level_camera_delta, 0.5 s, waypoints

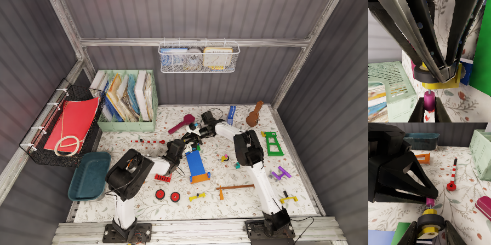R 3 846 545, -92 28 -28, -29 2 96, 33. L -49 843 523, 0 52 86, 16 84 -51, 11. Camera 894, 0 78 63, 100 0 0

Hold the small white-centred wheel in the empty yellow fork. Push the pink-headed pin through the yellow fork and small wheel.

R498499499499499501467 L505501501498503499489
